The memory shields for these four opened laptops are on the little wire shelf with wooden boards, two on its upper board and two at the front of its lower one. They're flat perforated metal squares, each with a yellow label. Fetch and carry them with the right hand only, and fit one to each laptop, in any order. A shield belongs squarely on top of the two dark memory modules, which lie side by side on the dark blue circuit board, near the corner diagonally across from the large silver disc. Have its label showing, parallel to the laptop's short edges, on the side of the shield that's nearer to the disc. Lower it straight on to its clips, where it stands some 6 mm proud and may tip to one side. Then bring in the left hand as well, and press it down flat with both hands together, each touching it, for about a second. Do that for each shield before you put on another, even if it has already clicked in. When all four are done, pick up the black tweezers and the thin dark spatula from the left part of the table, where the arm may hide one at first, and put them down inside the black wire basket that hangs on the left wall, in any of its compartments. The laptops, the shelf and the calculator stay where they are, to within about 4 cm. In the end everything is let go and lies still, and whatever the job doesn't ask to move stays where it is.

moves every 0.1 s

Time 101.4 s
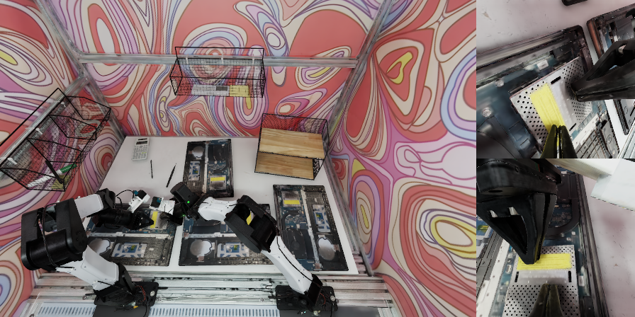C551 R422703339418557499499499600000 L414706334566574515573443462000

R508516501498502495500 L495511499500503505500
R508517501498502495500 L495512499500503505500
R508518501498502495500 L494512498500503505500
R508518501498502495500 L494513498500503506500
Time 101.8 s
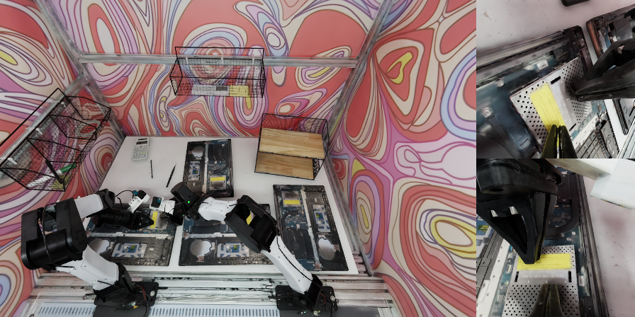C551 R422703339418557499498499600000 L414706334567573515572442462000

R508518501498503495500 L494513498500503506500
R508518501498503494500 L495512498500503506500
R508518501498503494500 L495512498500503506500
R508518501498503494500 L495512498500503506500
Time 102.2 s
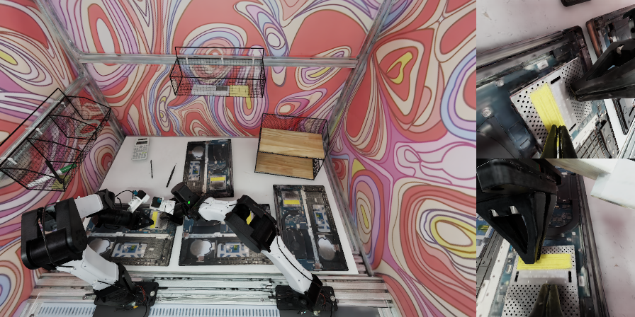C551 R422704339417556499498499600000 L414706334567573515572442462000

R508518501498503494500 L495512498500503506500
R508518501498503494500 L495512498500503506500
R508518501498503494500 L495512498500503506500
R508517501498503494500 L495512498500503506500
R508517501498503494500 L495512498500503506500
R508517501498503494500 L495512498500503506500
R507514501498502495500 L495512498500503506500
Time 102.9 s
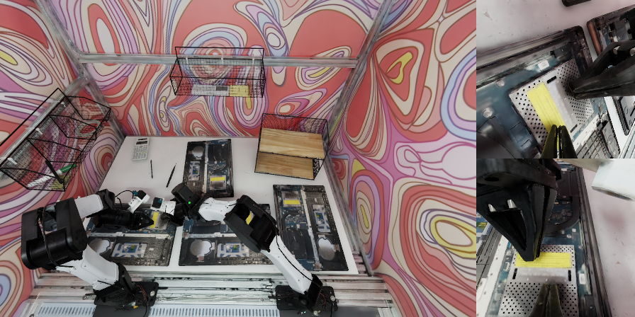C551 R422705339418557499498499600000 L414706334567573516572442462000

R507512500499502495500 L495512498500503506500
R507512500499502495500 L495511498500503506500
R507512500499502495500 L495511498499503506500
R507512500499502495500 L495511498499503506500
R506512500499502495500 L495511498499503506500
R506512500499502495500 L495511498500503506500
R506512500499502495500 L495511498500503506500
R507512500499502495500 L495511498500503506500
R507512500499502495500 L495511498499503506500
R506512500499502495500 L495511498499503506500
R506512500499502495500 L495511498499503506500
R506512500499502495500 L495511498500503506500
R507512500499502495500 L495511498500503506500
R506512500499502495500 L495511498500503506500
R506512500499502495500 L495511498499503506500
R506502501499502495500 L496501498499503506500
R506492501499502495500 L497491499500503506500
R505482501499502495500 L497482501500503506500
R505473501499502495500 L497472501500503506500
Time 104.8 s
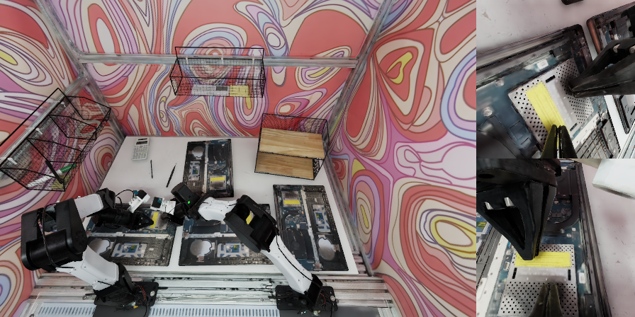C551 R422705339419559499499500600000 L413705334565575514573444461000

R504463501499502496500 L498464502500502505500
R502453501 L501460501500501503500
R499454500 L502471498
R496454500502499504500 L502481496
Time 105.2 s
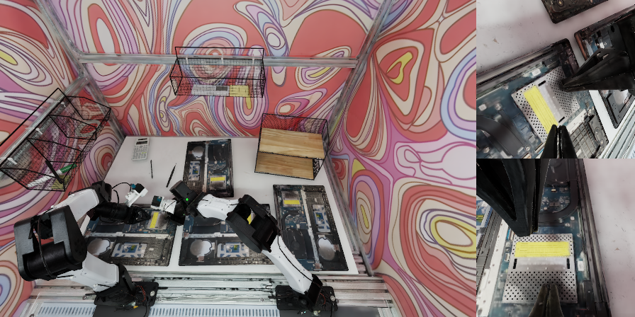C551 R425705339425566499502504600000 L413697335563576515574447459000

R493455500503499507500 L502489496
R491453500503498508500 L501491498
R490453500503498509500 L500491500
R490453500503498509500 L500491500
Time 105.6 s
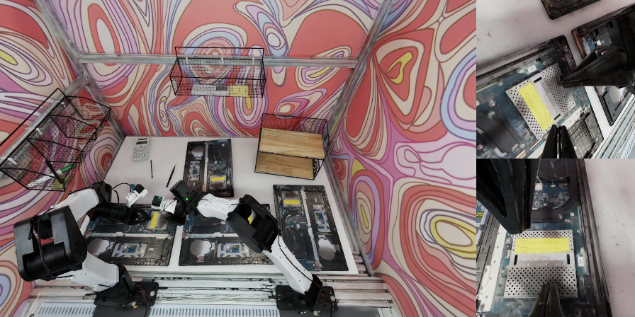C551 R427705339427568499503505600000 L413696334564576513574445460000

R489455501504498509500 L499492501
R486456503505498511500 L499494501
R491456504505498511500 L497496505504497503500
R499464503504498510500 L495498508506495505500
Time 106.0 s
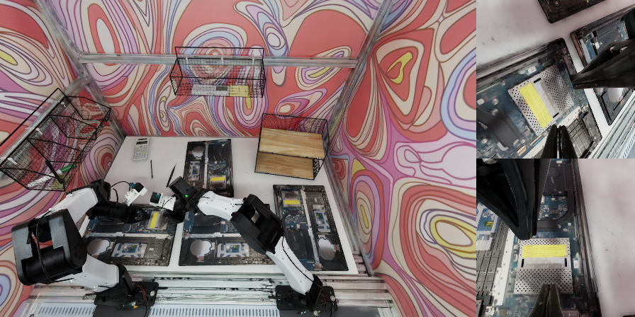C551 R426696339425566500503503600000 L413694335562577515575448460000

R511475502502498507500 L492498515509492507500
R521488500501498504500 L491501519510490509500
R528497498 L490502527511488511500
R530498497 L489502534512487513500
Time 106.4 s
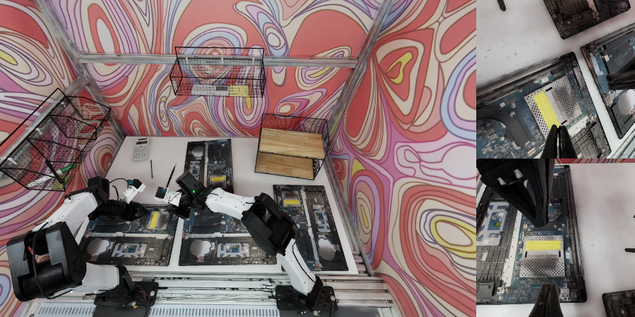C551 R434690340423564502504502600000 L412692339553580527583458462000

R531495495501497502500 L489501541511486514500
R532492495501497503500 L489501544510486513500
R533492494501497503540 L490502547509486512535
R534494494501497503540 L491501550508487512535
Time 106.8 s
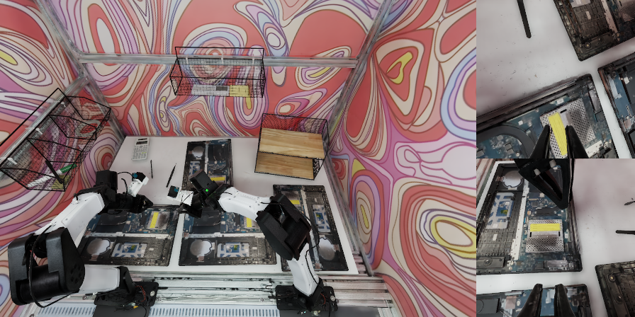C551 R446687340423564502505502600026 L412692349540584537590471468024

R533497494501496503540 L492500552507488511522
R532498494500496503540 L493499554507490510500
R529499494500496503540 L495499555507490508500
R528500493500496502528 L498499555507491507500
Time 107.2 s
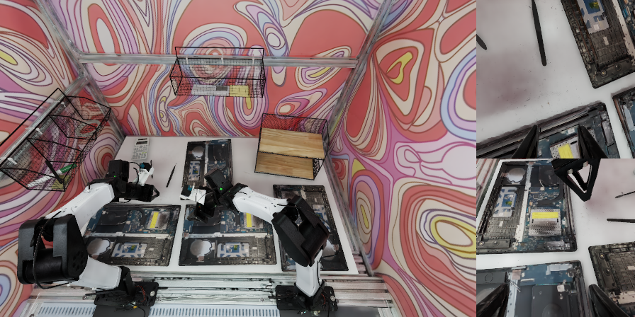C551 R456684340422563503505501600081 L413692360531586541594479473035

R524501492500496502512 L500500555506492507500
R521502491499496501500 L501500555506493507500
R514505490498496500500 L501501554505493506500
R507508491498496500500 L501503552505493506500
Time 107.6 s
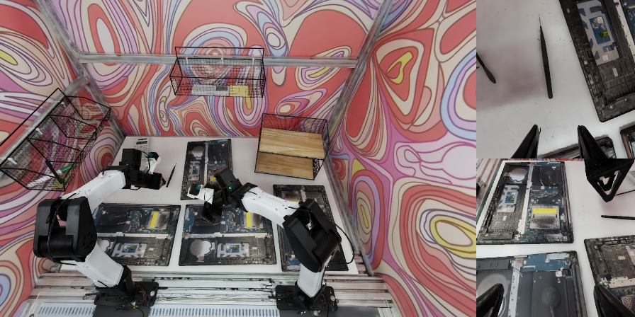C551 R463681339421562504504499600092 L416691376523587544596486477035

R503510491497496500500 L501505551504493506500
R502512491497497500500 L502506550504493506500
R502512492497497500500 L501508549503493506500
R502511493497498500500 L500509546503493507500
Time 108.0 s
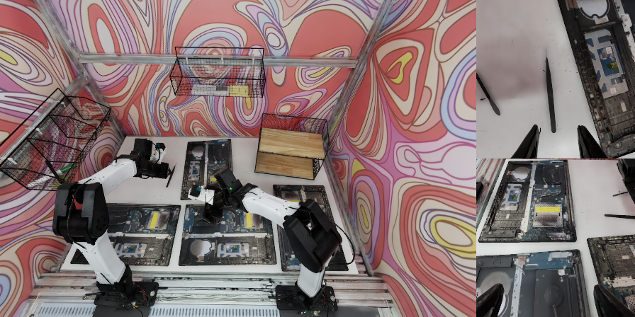C551 R463682338422562503503500600092 L419692388518587546598490480035

R500508495 L498509532502494505500
R499504498 L497513527501495505500
R498503500 L496515524500495505500
R498502501 L497516527501495505500
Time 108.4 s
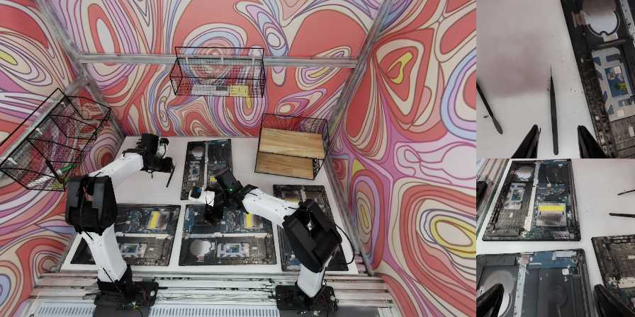C551 R464683337421562500501501600092 L420693396513587548599495484035

R499503501 L497518523500496504500
R500504501 L497518518500496504500
R500504500 L496517517501497503500
R500504500 L496516515501497503500
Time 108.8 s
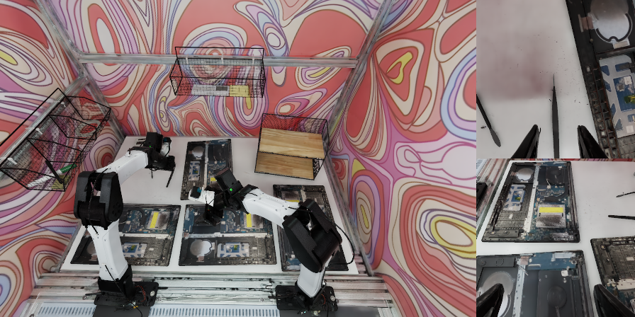C551 R463683337421561501501500600092 L420696401509588547599497486035

R500504500 L497516514502498502500
R500503500 L497516514502498502500
R500502500 L498516514502498502500
L498515514503499501500
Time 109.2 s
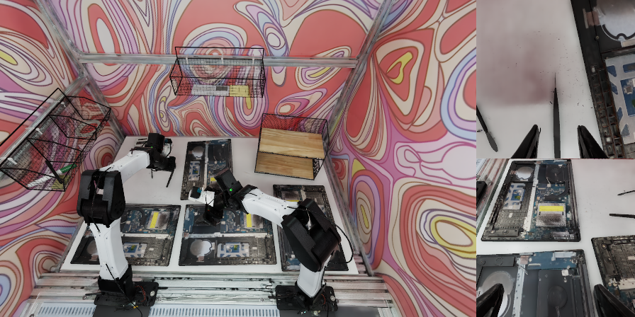C551 R463684337421561500501501600092 L420699401507589545599498487035

L498512514503499501500
L498509513504499501500
L498508513504499501500
L498507513504499501500
L498508512504499501500
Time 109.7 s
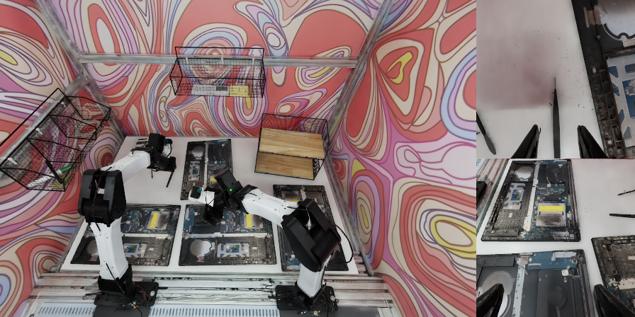C551 R463684337421561500501501600092 L420700402507589545599498488035

L498508512504499501500
L498507511503499501500
L499504508
L499500505
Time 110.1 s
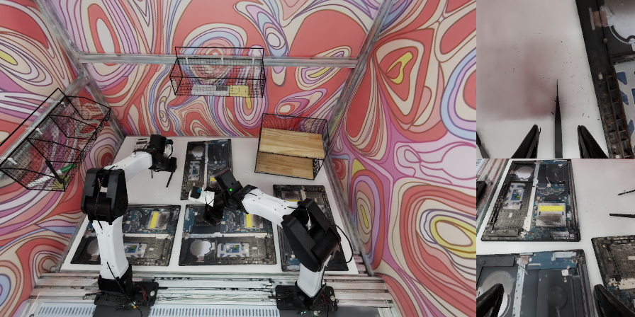C551 R463684337421561500501501600092 L420702404506588547599499488035

L500496504
L500496502
L500497501
hold
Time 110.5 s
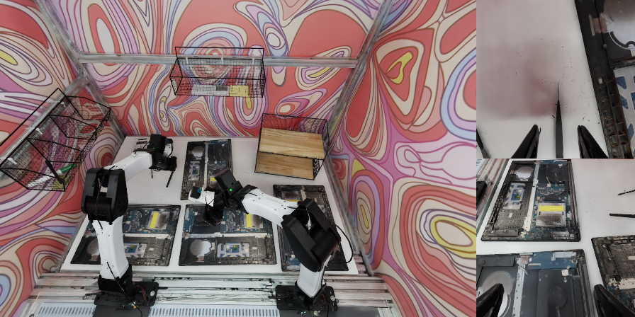C551 R463684337421561500501501600092 L420702405506587548599500488035

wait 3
L500503500
L500505503
L501509506500499500500
L501513508
L500518507499498500500
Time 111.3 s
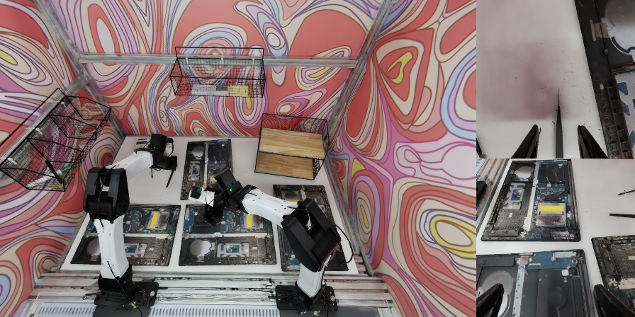C551 R463684337421561500501501600092 L420703407506587549599500489035

L500518507
L500512505
L501509505
L501509504
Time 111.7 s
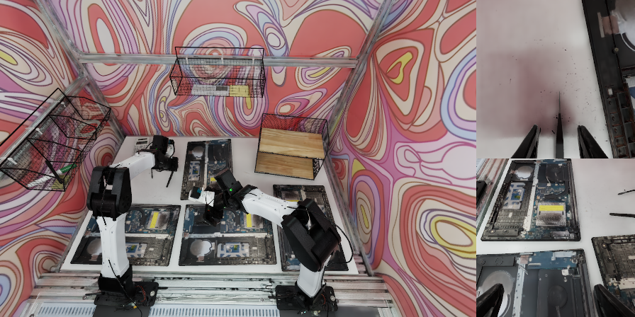C551 R463684337421561500501501600092 L420706408505588548600500490035

L501508504
L501511502
L500512501
L500512499
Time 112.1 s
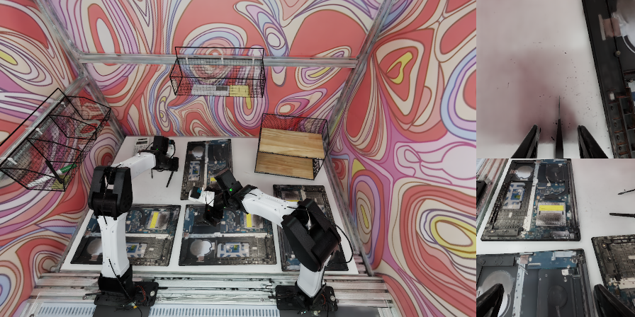C551 R463684337421562500501501600093 L420707409505587549600500490035

L500513498
L500513496
L500514495
L500515493
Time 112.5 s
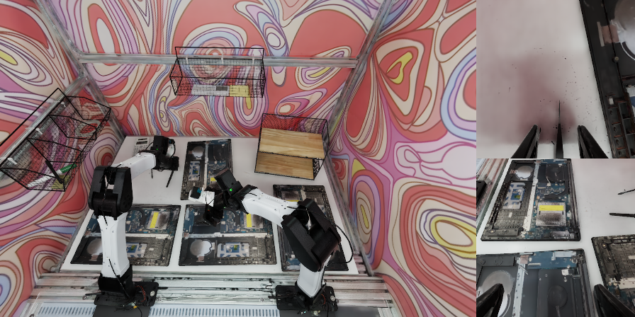C551 R463684337421562500501501600093 L420707410505586551600500490035

L500515493497500500500
L500515492497500500500
L500515492497500500500
L500513493497500500500
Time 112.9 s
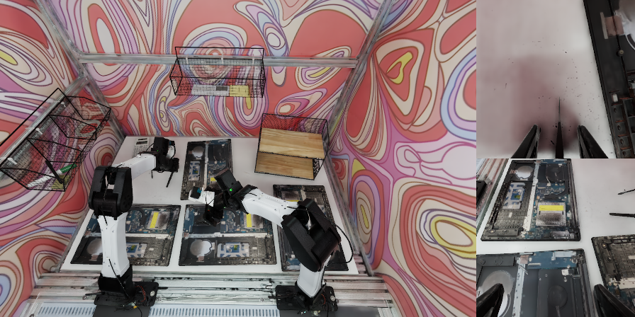C551 R463684337421562500501501600093 L420709409505587550600500490035

L500508497
L500507497
L500506497
L500506497
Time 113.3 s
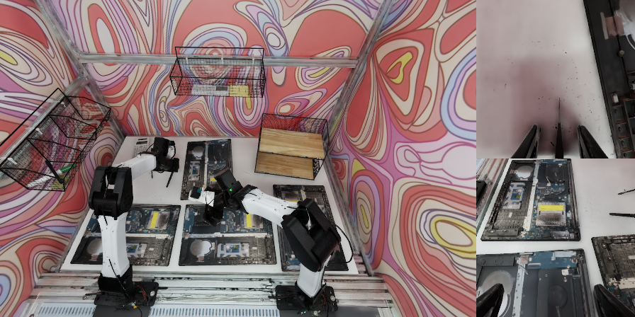C551 R463684337421562500501501600093 L420709409505586550600500490035

L500506496
L500506496
L500506497
L500506496
L500506496
L500506496
L500506496
L500506496498500500465
L499506496498500500465
L499506495497500500487
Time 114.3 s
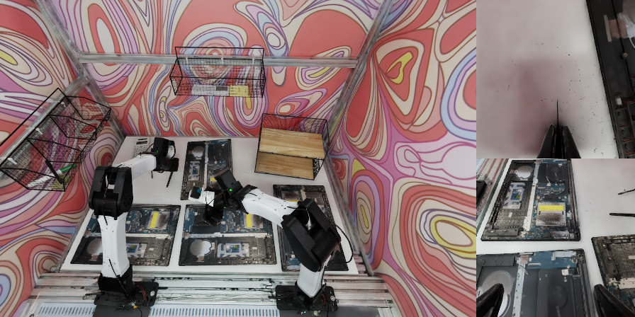C551 R463684337421562500501501600093 L419709410504586551600501491004

L502506495497501499500
L502506495497501499500
L501506495497501499500
L502493496
L502480496498501500497
L502466498500501500497
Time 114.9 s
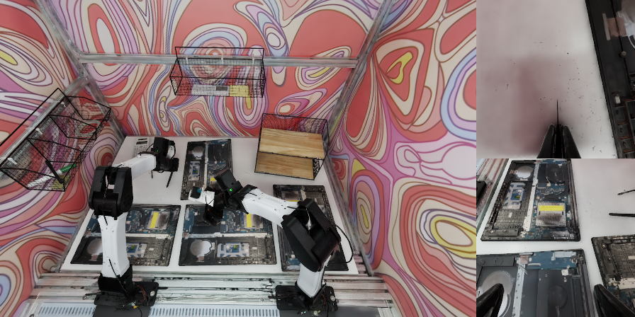C551 R463684337421561500501501600093 L420709409505587549600500491004

L501454500
L501455503
L500457506505500500497
L501458510508500500497
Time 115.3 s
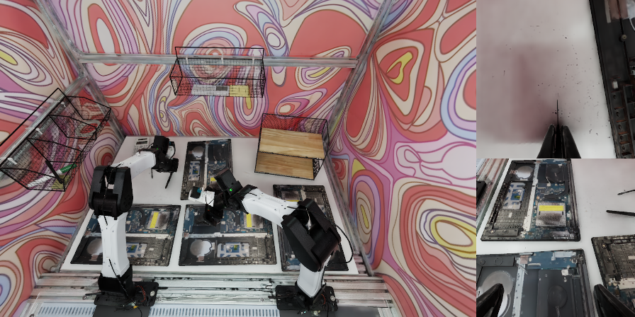C551 R463684337421561500501501600093 L420708406505590543600499491004

L500458512510500500497
L500458513510500500497
L500458513510500500497
L500459514511500500497
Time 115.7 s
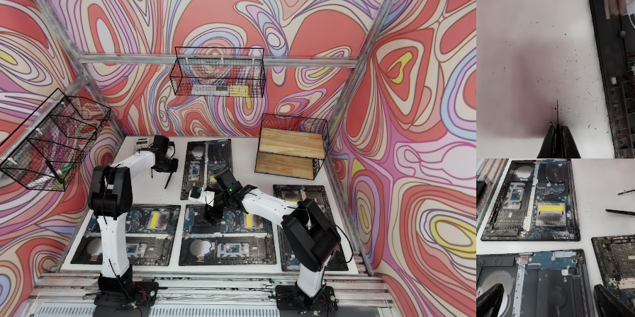C551 R463684337421561500501501600093 L420707405505591542600499491004

L500461516511500500497
L496464513511498501497
L491472508509497501497
L485478501506494501497
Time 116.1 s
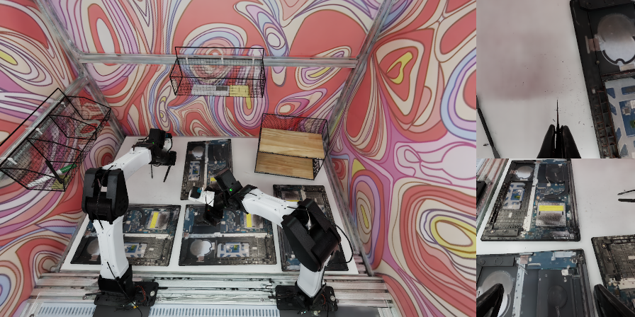C551 R463684337421561500501501600093 L420695408506586551600499491004

L481481497505492501497
L476471491507488502497
L470460485508484503497
L471448482510482504497
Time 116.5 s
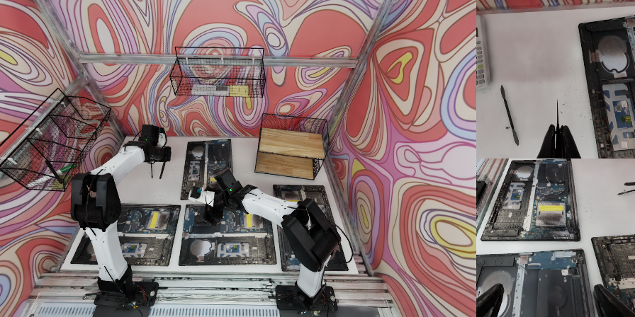C551 R463684337421561500501501600093 L417685406502582557600500497004

L475441482511481505497
L481444478509480505497
L486451476507480505497
L489454475505479506497
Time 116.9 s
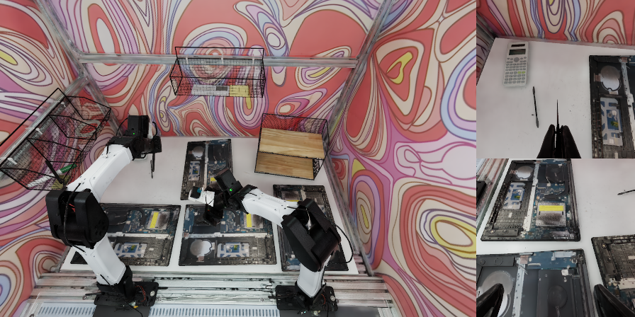C551 R463684337421561500501501600093 L411661401489573568599502514004

L491450477506479507497
L486444477507478508497
L481442475508476509497
L474443474507475510497
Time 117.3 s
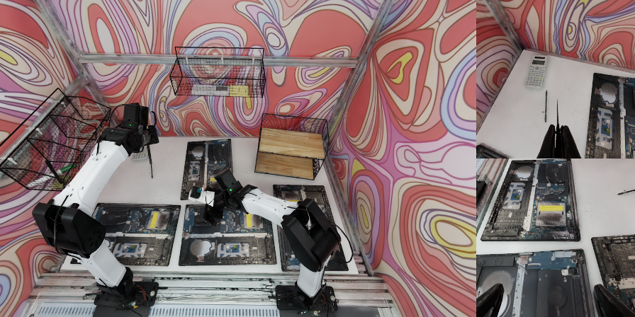C551 R463684337421561500501501600093 L411638394472563572594504533004

L469446474507474511497
L461453476505473513497
L455459477504472514497
L447467481503472515497
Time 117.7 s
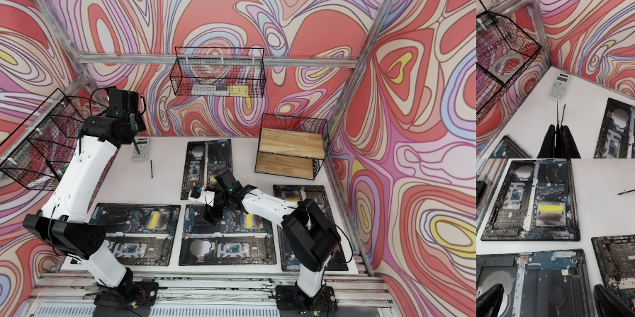C551 R463684337421561500501501600093 L402615387451550572584506553004

L443476487501472516497
L441491495498474515497
L443500501496477514497
L448503503495480513497
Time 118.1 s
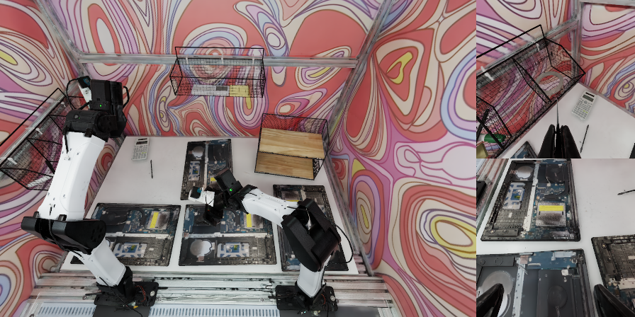C551 R463684337421561500501501600093 L385606383431540560569510572004

L464505505495487510497
L464502508497488510497
L461501509498488510497
L452500510499486511497
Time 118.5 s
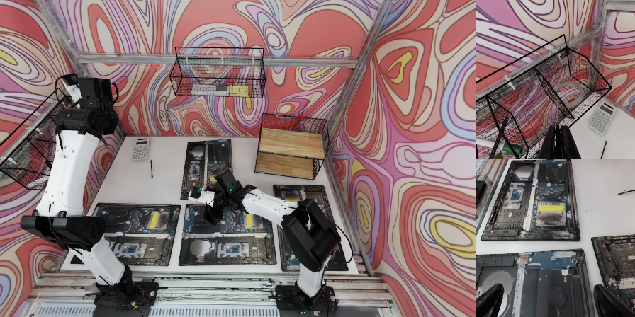C551 R463684337421561500501501600093 L376603382424536554561514578004

L463505511498488508497
L463507513497489508497
L461508514497489508497
L454507514497488509497
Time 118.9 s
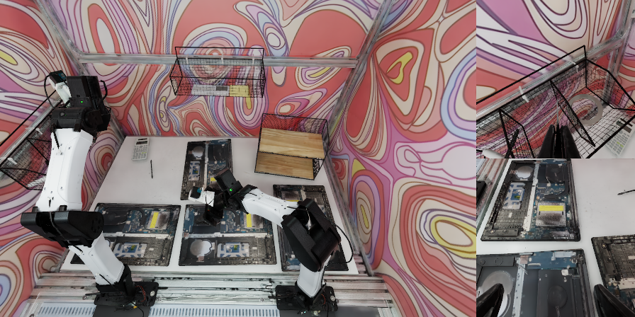C551 R463684337421561500501501600093 L364601382416529545551517584004

L461507512497489508497
L466510513498491507497
L471511513498492506497
L475513513498493505497
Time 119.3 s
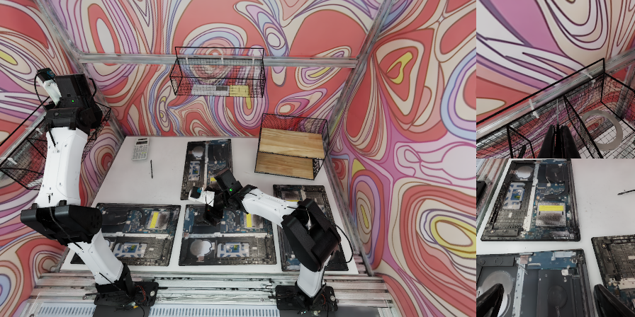C551 R463684337421561500501501600093 L355599382411524540544518588004

L475522513496493504497
L479529514495495503497
L482531514494496503497
L485528512495496502497
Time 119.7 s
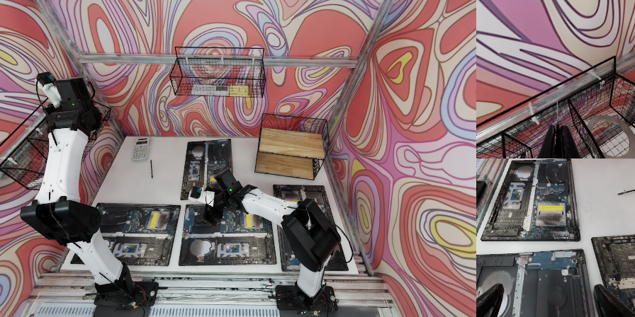C551 R463684337421561500501501600093 L350603384410523536541521589004

L488520509498497502497
L489518507499497502497
L490518506498497502497
L490515503498497502497
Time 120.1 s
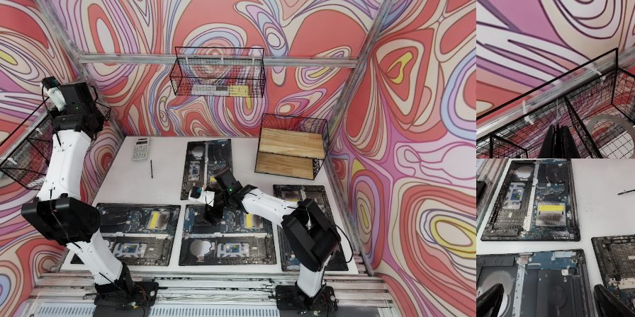C551 R463684337421561500501501600093 L349607386409523536541522589004

L491512502500497502497
L492512501499497501497
L493510501
L494508501
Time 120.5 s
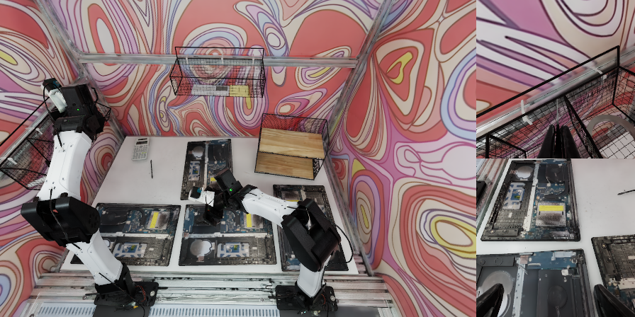C551 R463684337421561500501501600093 L349609386409522536540522589004

L494508501
L494508501
L494508501
L494508501
L495507501
L497505501
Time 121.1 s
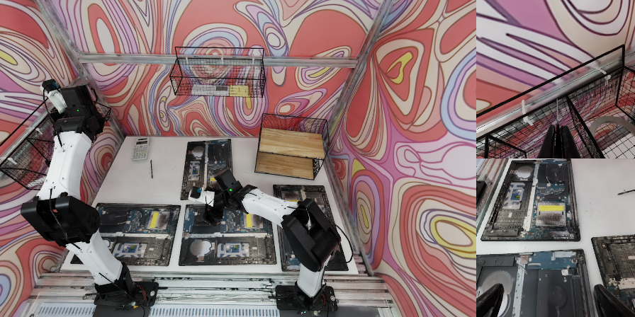C551 R463684337421561500501501600093 L347609385409522534539522590004

L498504502
L499505502
L499505502
L499505503
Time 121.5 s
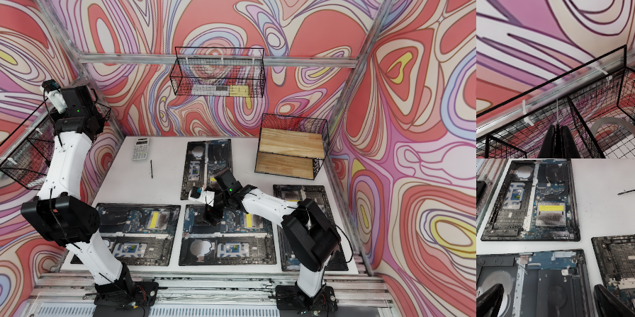C551 R463684337421561500501501600093 L347609385408521533538522590004

L499504502
L500503502
L500503502
L500503502
L500502502
hold
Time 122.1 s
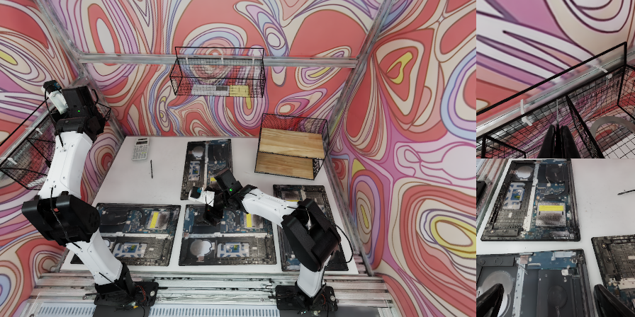C551 R463684337421561500501501600093 L347610386408522533538523590004

hold
hold
hold
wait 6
L499502500
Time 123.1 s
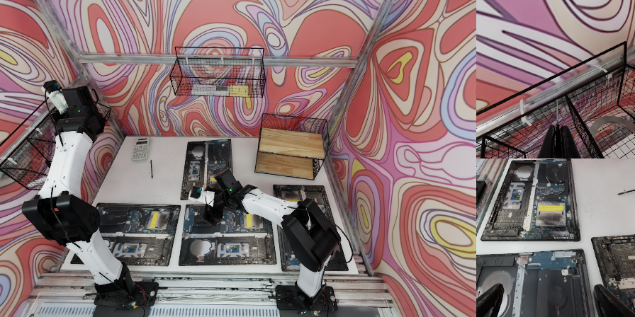C551 R463684337421561500501501600093 L347611386408522533538523590004

L498506500
L496512500
L494517500
L493516499
L495510498503501501497
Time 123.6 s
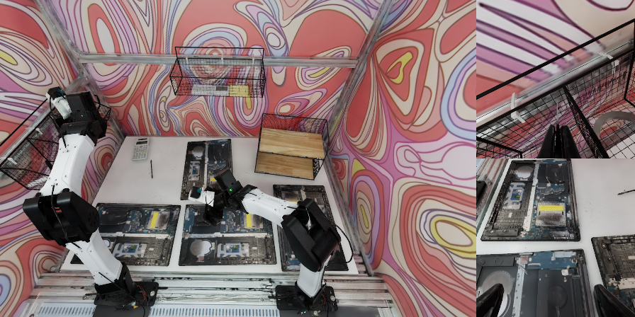C551 R463684337421561500501501600093 L345618386408524531537527589004

L497505498505502501497
L499502497505502501497
L501495497506502501497
L503493497506502501497
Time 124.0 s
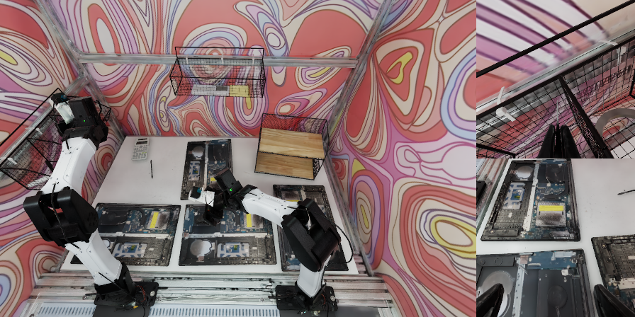C551 R463684337421561500501501600093 L343622387408524530536527589004

L503494496506502501497
L502496496505502501497
L502498496504502500497
L501501497503502500497
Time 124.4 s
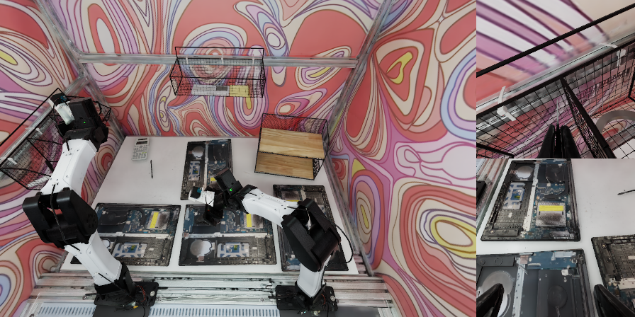C551 R463684337421561500501501600093 L343622387408522531536525590004

L501501497503502500497
L501501497502502500497
L501501497
L501501497
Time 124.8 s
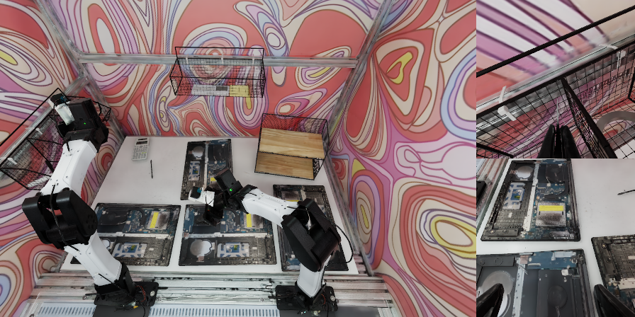C551 R463684337421561500501501600093 L343622387408521532536524590004

L501501497
L501501497
L501501497
L501501498
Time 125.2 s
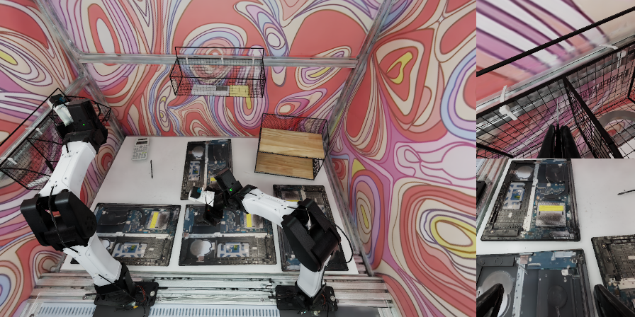C551 R463684337421561500501501600093 L343622386408521533538523590004

hold
hold
hold
L501500500500500500514
L501500500500500500512
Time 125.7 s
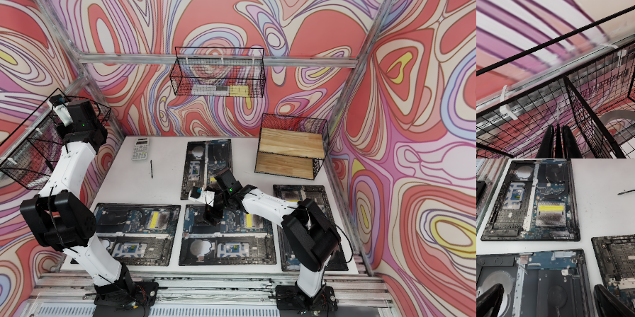C551 R463684337421561500501501600093 L343622386408521533538523590011

L501500500500500500509
hold
hold
hold
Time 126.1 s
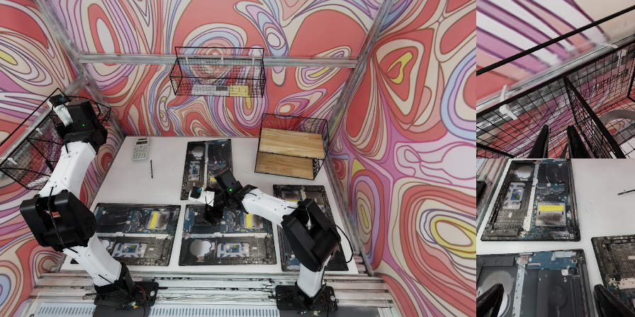C551 R463684337421561500501501600093 L343622386408521533538523590016

L501495500
L501490499
L503482499
L504474499
